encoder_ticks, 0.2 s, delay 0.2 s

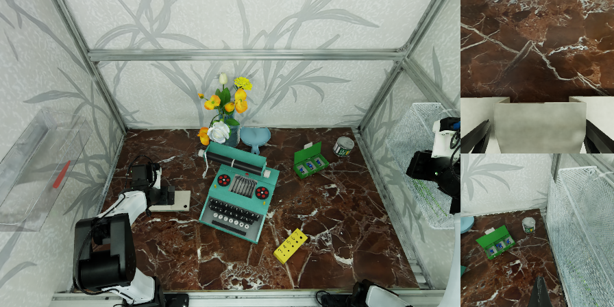R joints -26 67 87 -54 -12 -10, 305 -415 365, 82 -17 -55, -19 -98 3, 0. L joints 10 92 48 -16 2 7, 362 349 40, 49 1 -87, 1 -100 -1, 95. Camera -79 74 873, 61 0 -79, 0 -100 0
1756,2809,3040,1429,1915,1934,0,2158,3095,2594,1868,2073,2126,95

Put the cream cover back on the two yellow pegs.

1898,2924,2945,1543,1941,1901,0,2148,3116,2601,1864,2068,2112,97
